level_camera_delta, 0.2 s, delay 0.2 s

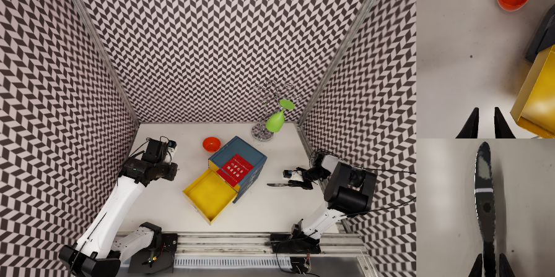R 419 845 373, -41 91 6, 8 -3 100, 14. L -168 652 359, 16 86 48, 95 0 -32, 15. Camera 889, -1 78 63, 100 2 0

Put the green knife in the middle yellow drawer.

R498490496498500501486 L500500500500500500499
